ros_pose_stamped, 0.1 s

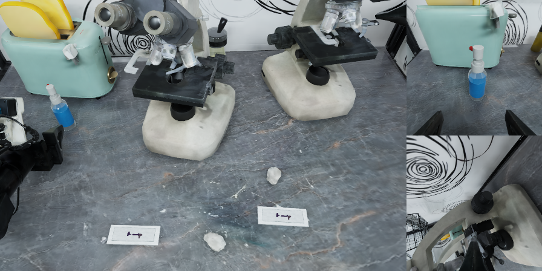R 585 -409 202, 63 61 -48, -33 -34 -88, 0. L 393 327 76, 97 -7 -23, -7 -100 1, 72. Camera -59 3 553, 66 -1 -75, -4 -100 -2
right_pose: {position: {x: 0.5854, y: -0.4091, z: 0.2016}, orientation: {x: -0.794, y: 0.328, z: -0.203, w: 0.470}}
right_gripper: {position: 0.0000}
left_pose: {position: {x: 0.3928, y: 0.3273, z: 0.0757}, orientation: {x: 0.783, y: -0.027, z: 0.621, w: 0.025}}
left_gripper: {position: 0.0715}

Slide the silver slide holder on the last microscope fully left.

right_pose: {position: {x: 0.5856, y: -0.4089, z: 0.1983}, orientation: {x: -0.793, y: 0.327, z: -0.197, w: 0.474}}
right_gripper: {position: 0.0001}
left_pose: {position: {x: 0.3926, y: 0.3273, z: 0.0755}, orientation: {x: 0.784, y: -0.026, z: 0.620, w: 0.025}}
